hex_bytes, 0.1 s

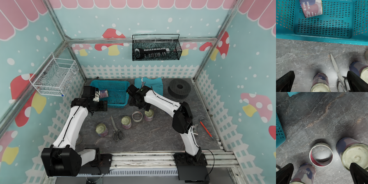R 20 750 454, 0 96 27, 95 8 -29, 92. L -260 691 410, 1 89 45, 100 -3 2, 93. Camera 881, 1 79 62, 100 -1 0

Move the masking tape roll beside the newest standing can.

7BE77984E7F57E08690008297DF7F67F684281C000
